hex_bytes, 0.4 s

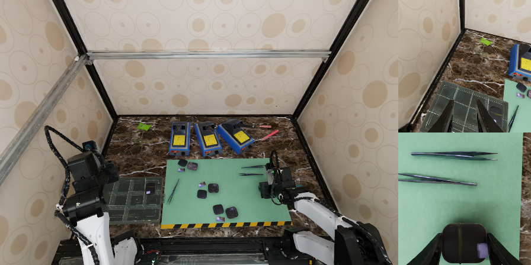R 327 866 376, -6 86 50, 99 0 12, 55. L -329 607 339, -28 61 74, 94 0 35, 27. Camera 898, 1 77 63, 100 -1 0

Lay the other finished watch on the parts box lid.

8383066FBA5D81841AD6A800800800800800800B67
